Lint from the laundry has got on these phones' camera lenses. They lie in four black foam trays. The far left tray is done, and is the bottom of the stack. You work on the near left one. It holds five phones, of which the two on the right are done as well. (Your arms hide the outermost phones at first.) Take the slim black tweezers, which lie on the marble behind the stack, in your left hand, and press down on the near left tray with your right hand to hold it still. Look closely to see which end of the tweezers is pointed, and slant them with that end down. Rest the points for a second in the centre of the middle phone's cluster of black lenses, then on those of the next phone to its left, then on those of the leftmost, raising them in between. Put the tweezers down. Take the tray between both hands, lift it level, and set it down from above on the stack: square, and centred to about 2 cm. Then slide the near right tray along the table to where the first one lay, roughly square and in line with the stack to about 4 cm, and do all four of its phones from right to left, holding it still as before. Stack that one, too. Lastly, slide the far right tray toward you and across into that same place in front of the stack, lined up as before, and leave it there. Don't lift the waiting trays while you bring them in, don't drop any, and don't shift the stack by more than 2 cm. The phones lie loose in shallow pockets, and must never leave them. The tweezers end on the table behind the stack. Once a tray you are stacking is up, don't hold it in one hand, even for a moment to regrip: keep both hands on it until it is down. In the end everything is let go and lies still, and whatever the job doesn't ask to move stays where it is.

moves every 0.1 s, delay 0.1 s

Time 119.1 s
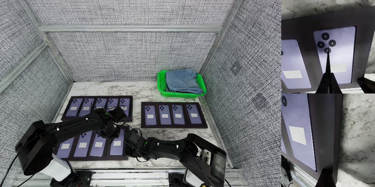C550 R477697297446584506584554500000 L458687316500600499599500488006

R503508498 L499505499
R503508498 L499504499
R503508498 L499504499
R503508498 L499501499
R503508498 L500498500500500500495
R503508498
R503508498
R503508498
R503508498
R503508498
R503508498
R503508498 L500488500
R503508498 L500478501501500500495
R503508498 L486474500
R503508498 L473472499
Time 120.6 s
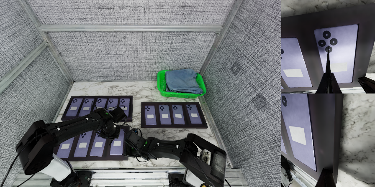C550 R477697297446584506584554500000 L457686316499600498599500488006

R503508498 L459478497
R503508498 L451486495
R503508498 L455494493499503502495
R503508498 L457497493499505502495
